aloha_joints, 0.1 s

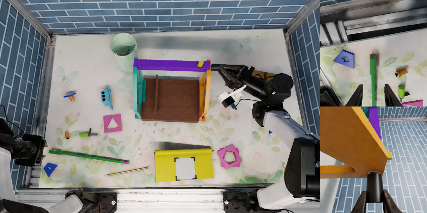R joints -3 109 55 54 -61 -90, 464 -189 211, 55 84 -1, 1 1 100, 23. L joints 42 88 60 -62 0 -40, 194 477 92, 1 1 -100, 99 -15 1, 33. Camera 154 18 868, 26 2 -97, -1 -100 -2
[0.730, 1.528, 1.054, -1.075, -0.003, -0.701, 0.35, -0.054, 1.907, 0.958, 0.935, -1.061, -1.575, 0.25]

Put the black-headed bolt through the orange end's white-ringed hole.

[0.730, 1.528, 1.054, -1.075, -0.003, -0.701, 0.35, -0.065, 1.939, 1.000, 0.925, -1.152, -1.577, 0.20]
